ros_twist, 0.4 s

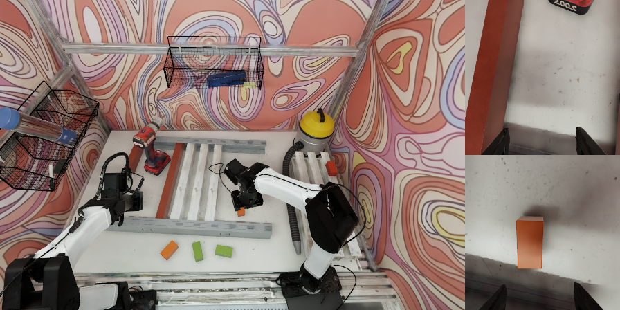R 273 -121 81, 13 2 -99, 12 -99 0, 58. L 335 308 98, 56 11 -82, 1 -99 -13, 57. Camera -118 -16 872, 63 -8 -77, -12 -99 1

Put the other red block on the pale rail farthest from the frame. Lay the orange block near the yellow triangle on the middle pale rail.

right_twist: {linear: {x: -0.001, y: 0.001, z: -0.002}, angular: {x: 0.00, y: 0.01, z: 0.01}}
right_gripper: {position: 0.058}
left_twist: {linear: {x: -0.010, y: 0.187, z: -0.059}, angular: {x: 0.02, y: -0.04, z: 0.17}}
left_gripper: {position: 0.058}
